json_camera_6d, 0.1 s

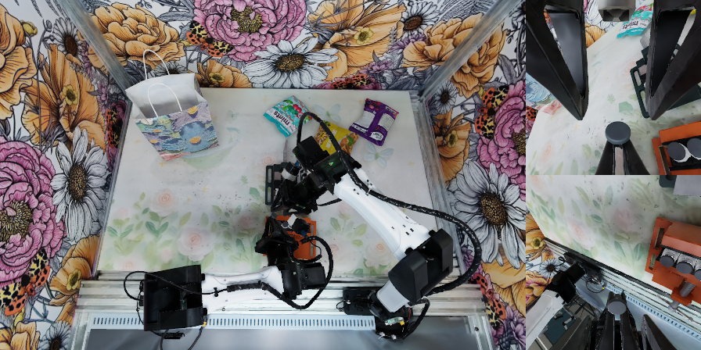R 49 97 758, -60 54 59, 80 33 51, 42. L 25 132 775, -14 -73 67, 79 32 52, 8. Camera 912, 1 -35 -94
{"right": {"position": [0.049, 0.097, 0.758], "rotation": [-0.079, -0.776, 0.626, 0.798, 0.327, 0.506], "gripper": 0.042}, "left": {"position": [0.025, 0.132, 0.775], "rotation": [0.590, -0.603, -0.537, 0.795, 0.318, 0.517], "gripper": 0.008}}

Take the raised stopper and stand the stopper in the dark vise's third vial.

{"right": {"position": [0.048, 0.102, 0.761], "rotation": [-0.084, -0.762, 0.642, 0.799, 0.334, 0.500], "gripper": 0.042}, "left": {"position": [0.025, 0.132, 0.775], "rotation": [0.591, -0.602, -0.537, 0.795, 0.318, 0.517], "gripper": 0.005}}
